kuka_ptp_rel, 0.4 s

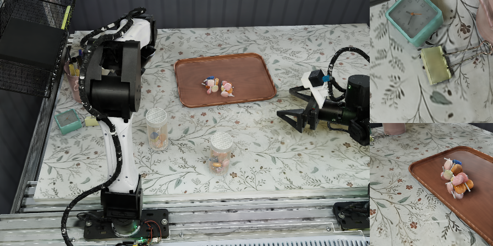R joints 12 79 14 46 -44 -13, 280 -121 119, 51 83 -21, 85 -53 -1, 90. L joints -7 104 82 -72 -33 -81, 330 357 123, 2 57 -82, 95 -26 -16, 82. Camera -399 182 861, 64 -3 -77, -4 -100 0

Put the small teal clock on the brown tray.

L: PTP_REL {A1 7.41, A2 10.14, A3 1.69, A4 3.80, A5 -6.61, A6 -13.76}
L: GRIP(81.6)
